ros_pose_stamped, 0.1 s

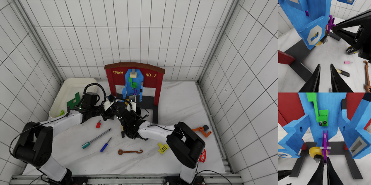R 384 -30 166, 94 -9 -31, -11 -99 -3, 6. L 367 73 128, 35 -77 -54, -89 -46 8, 24. Camera -120 -62 880, 64 0 -76, 0 -100 0
right_pose: {position: {x: 0.3839, y: -0.0299, z: 0.1659}, orientation: {x: 0.809, y: -0.051, z: 0.585, w: 0.020}}
right_gripper: {position: 0.0057}
left_pose: {position: {x: 0.3673, y: 0.0726, z: 0.1283}, orientation: {x: 0.758, y: -0.439, z: 0.392, w: 0.280}}
left_gripper: {position: 0.0241}

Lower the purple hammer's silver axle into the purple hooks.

right_pose: {position: {x: 0.3829, y: -0.0300, z: 0.1616}, orientation: {x: 0.815, y: -0.044, z: 0.577, w: 0.030}}
right_gripper: {position: 0.0000}
left_pose: {position: {x: 0.3674, y: 0.0726, z: 0.1284}, orientation: {x: 0.758, y: -0.439, z: 0.392, w: 0.280}}
left_gripper: {position: 0.0243}
